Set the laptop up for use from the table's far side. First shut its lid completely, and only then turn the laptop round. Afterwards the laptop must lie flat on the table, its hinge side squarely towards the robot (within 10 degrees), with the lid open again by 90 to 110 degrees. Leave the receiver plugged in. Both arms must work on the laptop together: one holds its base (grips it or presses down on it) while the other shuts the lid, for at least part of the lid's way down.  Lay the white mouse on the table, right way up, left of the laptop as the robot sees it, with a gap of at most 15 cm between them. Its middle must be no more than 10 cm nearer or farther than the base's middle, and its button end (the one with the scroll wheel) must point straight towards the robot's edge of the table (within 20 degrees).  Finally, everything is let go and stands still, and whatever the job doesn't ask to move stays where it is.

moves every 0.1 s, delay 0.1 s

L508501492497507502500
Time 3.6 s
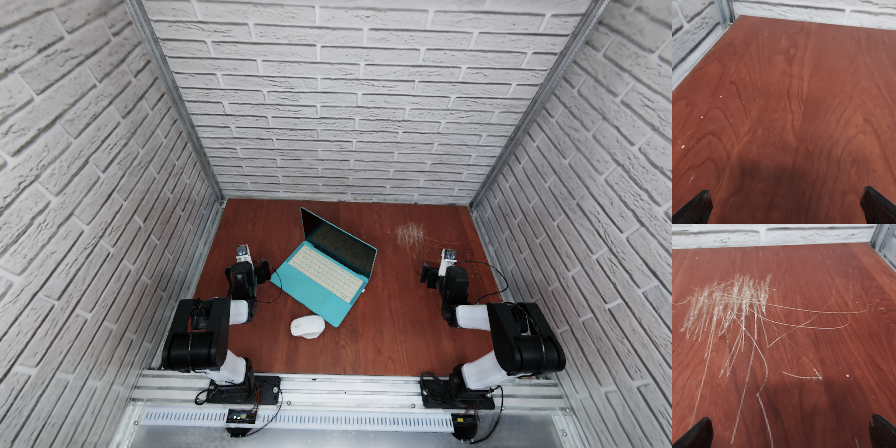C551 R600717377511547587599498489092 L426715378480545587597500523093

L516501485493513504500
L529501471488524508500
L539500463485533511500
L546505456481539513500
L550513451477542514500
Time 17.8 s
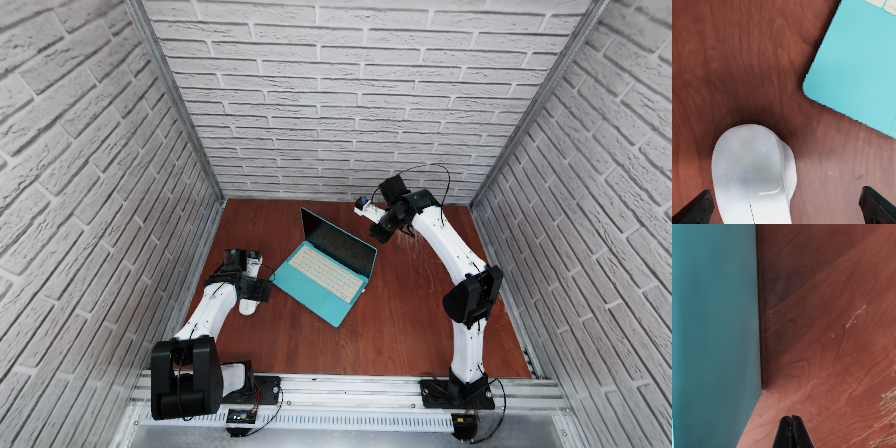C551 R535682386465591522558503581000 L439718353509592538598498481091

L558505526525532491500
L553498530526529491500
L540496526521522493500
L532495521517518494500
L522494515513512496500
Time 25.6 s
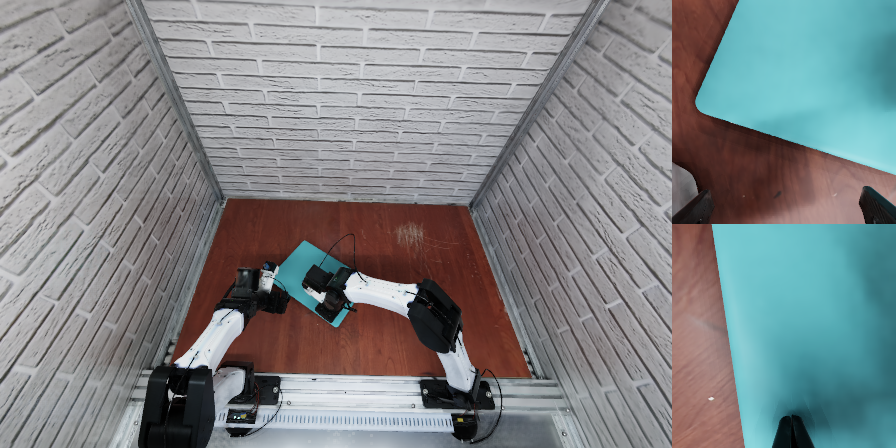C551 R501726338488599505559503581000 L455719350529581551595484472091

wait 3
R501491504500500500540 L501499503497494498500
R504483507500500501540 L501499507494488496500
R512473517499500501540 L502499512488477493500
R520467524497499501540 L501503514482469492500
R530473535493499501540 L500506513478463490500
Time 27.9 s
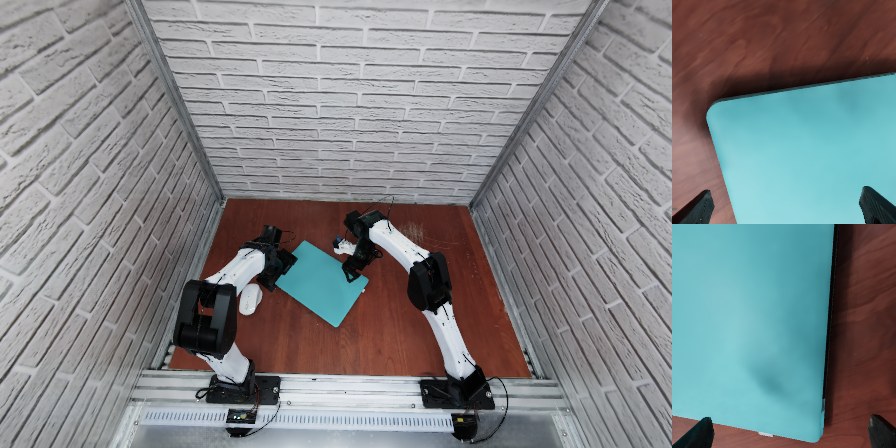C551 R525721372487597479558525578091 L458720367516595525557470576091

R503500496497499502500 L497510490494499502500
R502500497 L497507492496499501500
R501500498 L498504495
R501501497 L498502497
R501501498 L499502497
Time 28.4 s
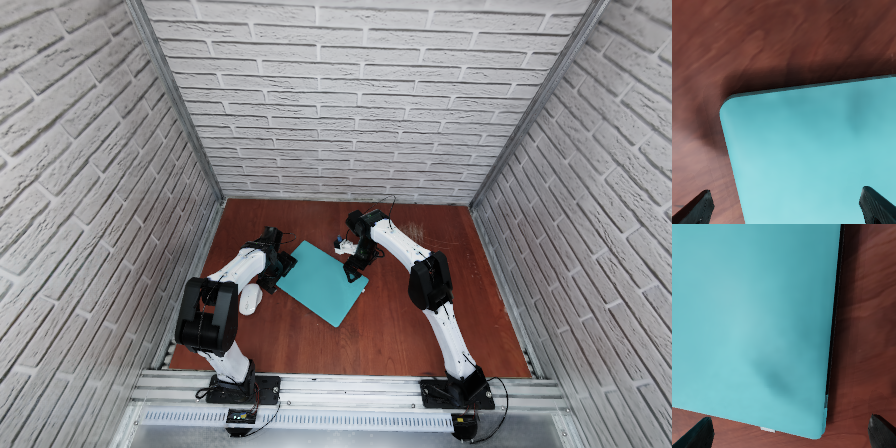C551 R526721371485596477556528578091 L458722365516597521556474578091

L499502498
L499502498
L499502498
hold
hold
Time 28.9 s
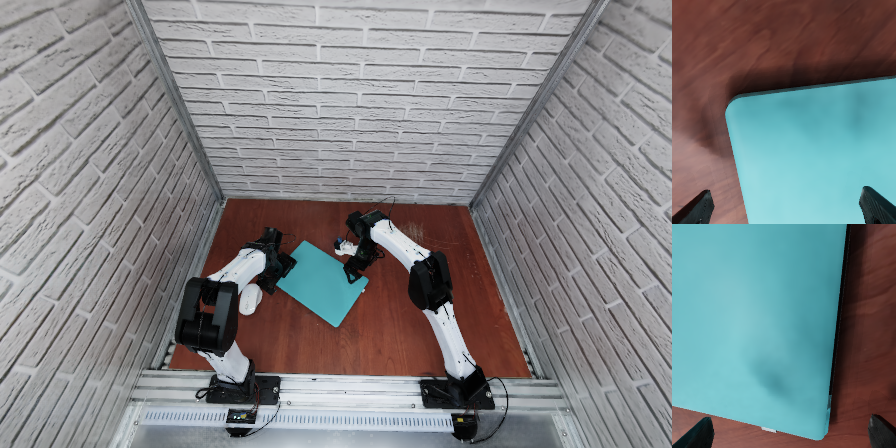C551 R526722371485596476556528578091 L457723364515597520556475579091

L500499501
L500498502
L500498502
L501498502
L501498502
L501498502
L500498502
L500498502
L500498502
R495503502502500502500 L500503505500499500500
R490507503503499503500 L499509507500498500500
R488508500503499503500 L500511510
R487506498503499503500 L503513511
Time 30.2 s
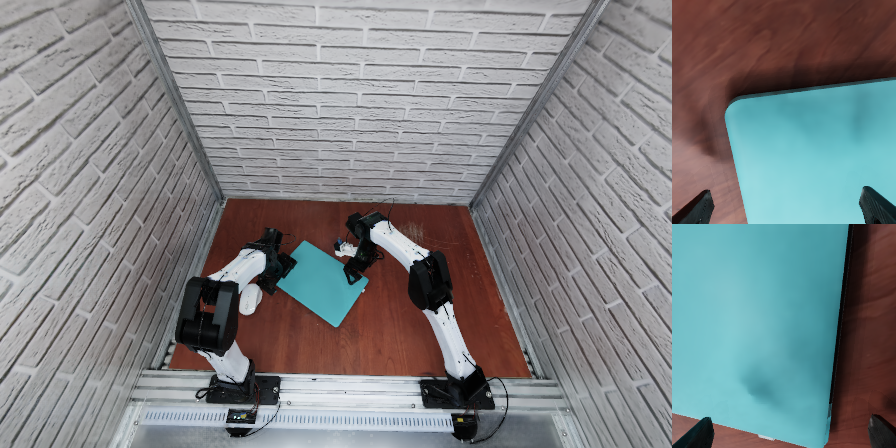C551 R526724371485596476556528578091 L457723365515597520556475579091

R486504493502500503500 L505511512
R483500489502500503500 L506507514
R480496482502504503500 L509503520501503500500
R479496474502508503500 L512501523502507500500
R480496466501517502500 L514501524501516500500
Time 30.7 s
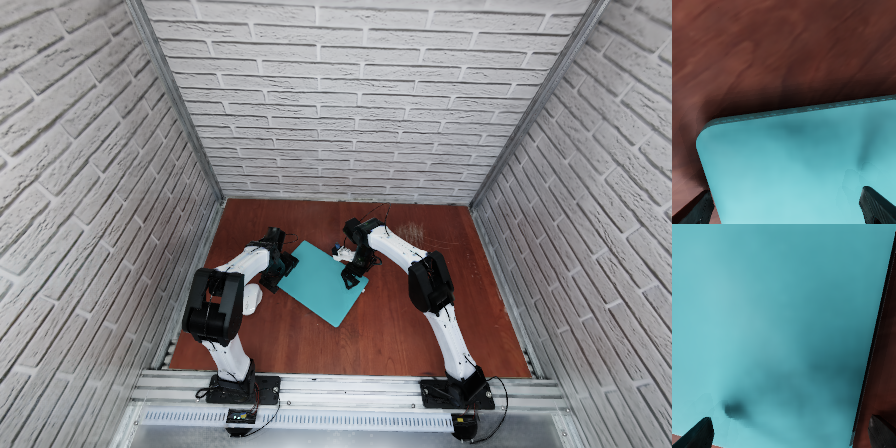C551 R524727367485596477557527578091 L458727368515597519556476579091

R480496463501524502500 L517500527502524500500
R478496461500532503500 L523497532504533499500
R474496457499537503500 L528495532505539497500
R469495457499540504500 L534495528505543496500
R465495459499542505500 L538495523503544495500
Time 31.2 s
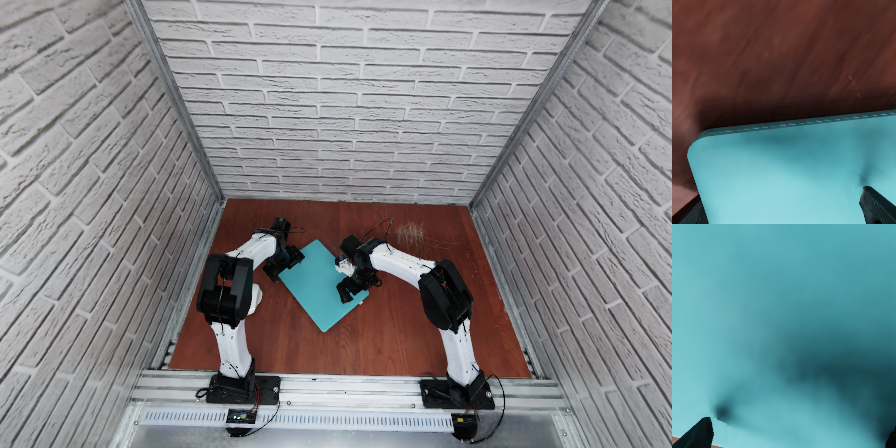C551 R522728352482597485578524558092 L461728378515598513577480561091

R462494463499544506500 L543497518502545494500
R460494467499545506500 L547497514501545494500
R457494471499545506500 L550498508500545493500
R456494474500545506500 L551498503499545493500
R454493479501545507500 L553499497498545493500
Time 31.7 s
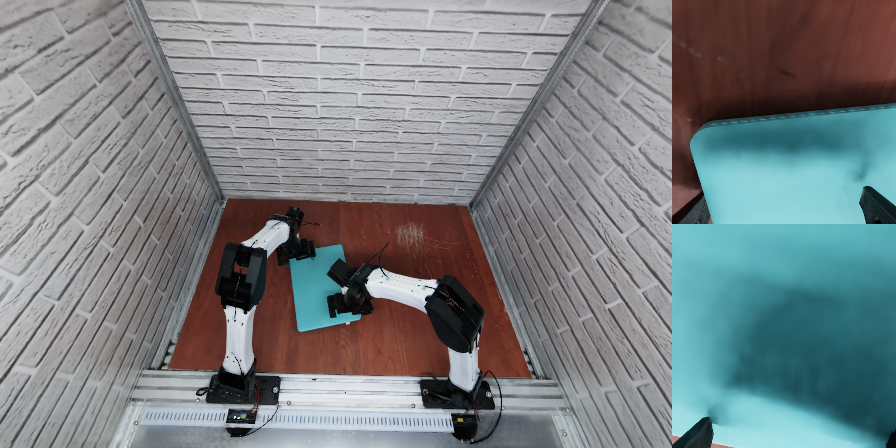C551 R514728335480598494597521514092 L472727387519598507597480516092

R453493482502545508500 L555499492497545493500
R454492488502544508500 L554500486496543494500
R455493494503542508500 L551501482495540494500
R460493502504535507500 L542501481495533494500
R464494507504529507500 L535503481494527494500
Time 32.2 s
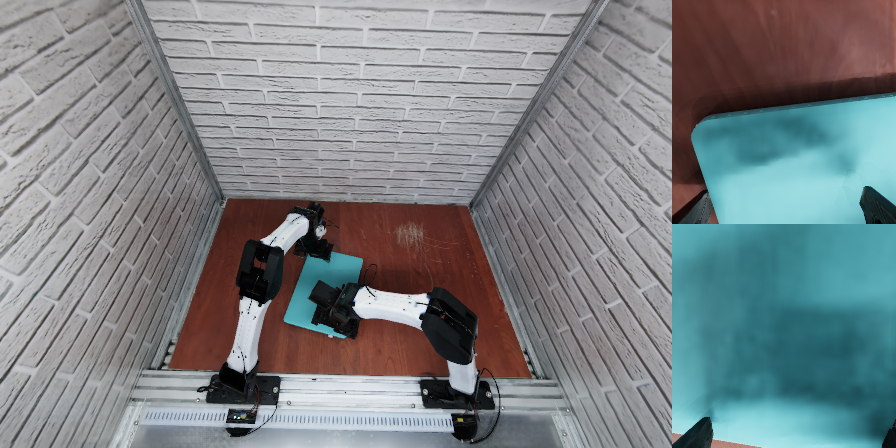C551 R503727324480598502593520469092 L488726390519598499593481469092

R487494508505510507500 L509504484492509494500
R508494507505495507500 L487504488490494495500
R515494504505491507500 L480503491490492495500
R518492502504493505500 L479501493491493496500
R508479504504496503500 L486482496495496496500
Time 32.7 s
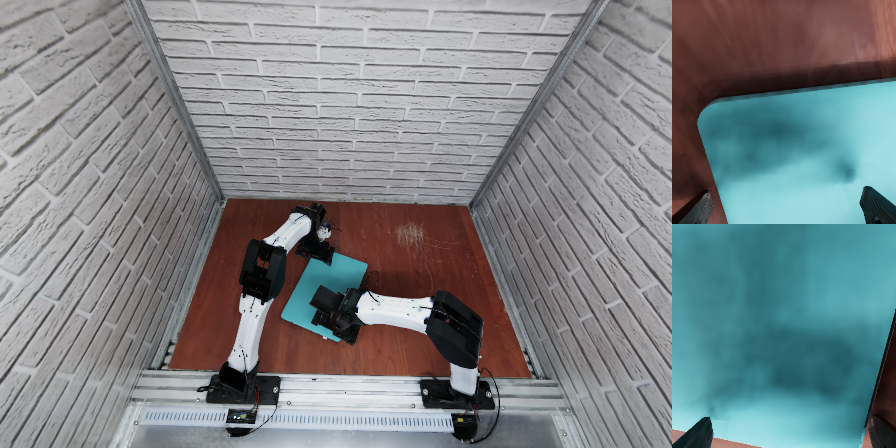C551 R505727323477597505589523462092 L487728388521598493590478462092

R499465504504497503500 L496468494496498496500
R500461523506484505500 L498464476497485496500
R504463541508471506500 L495465459499471496500
R512477557510460505500 L490476442499458496500
R514489560511452504500 L491484446502451496500
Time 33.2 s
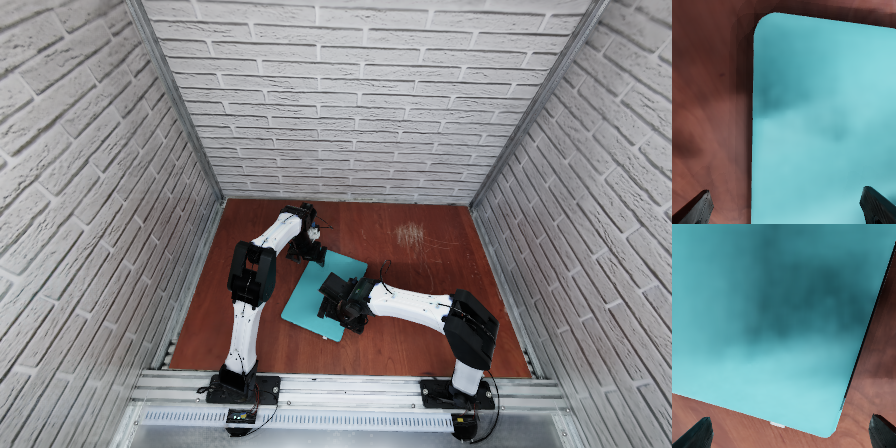C551 R508719330471596505593529476092 L480722378521597491595478480092

R512498556511446504500 L493493455505447496500
R509506554511443504500 L494500459505445497500
R509509553511442504500 L493502459505444498500
R510507553511441504500 L491500459505444498500
R510505553511441505500 L488500458505443498500
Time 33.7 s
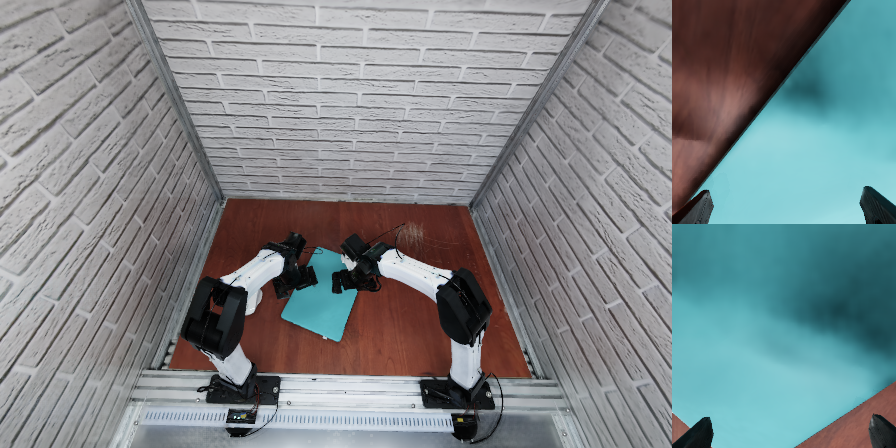C551 R516718356466594498589533532092 L474721352521598506590478539092

R511505551510441505500 L486501457504442498500
R512507541508446504500 L486503461502447499500
R511509532506451503500 L486503465501452499500
R509508516503462501500 L488503476501462499500
R506507507501470501500 L489504481500470500500
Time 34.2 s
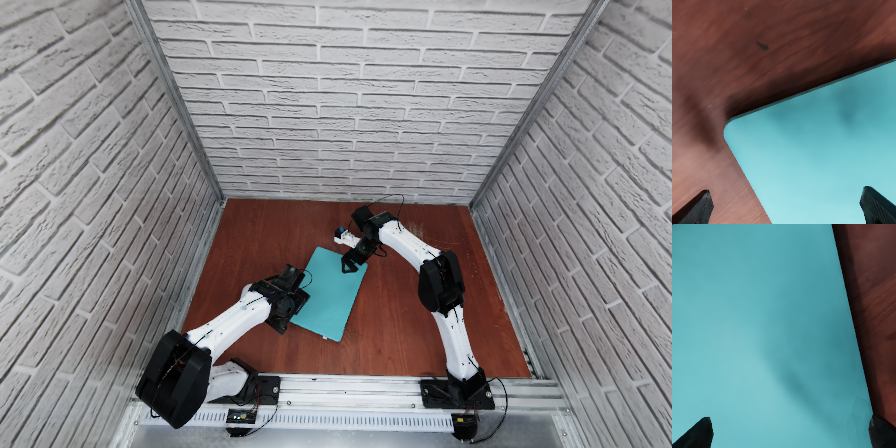C551 R521719381464593492553527580092 L470721333514597521553475581092

R504506496498481500500 L491503489499480501500
R501506494497488500500 L493503493498488501500
R500507493497493500500 L494503495498493502500
R499507496497496501500 L495503495498496502500
R498507498497498501500 L495503495498498502500
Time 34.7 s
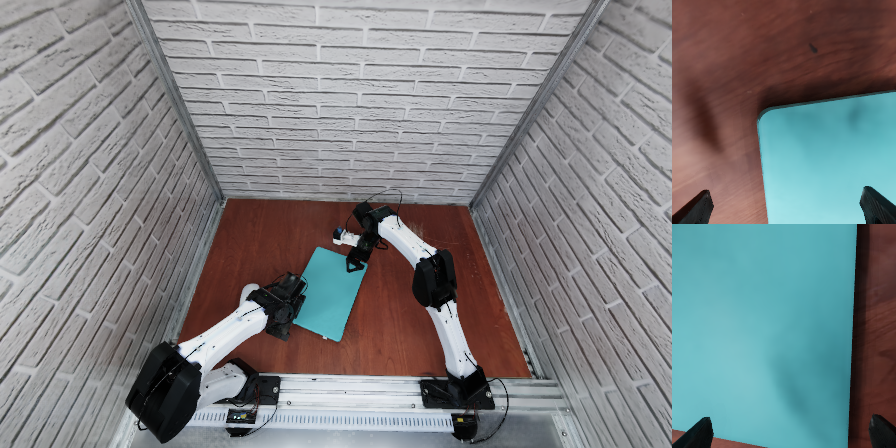C551 R522719382467593486536526590092 L469721330510596525536473589092

R498507498497499501500 L496503494
R498506499 L496503495
R499503499 L497503496
L498501497
R499499501
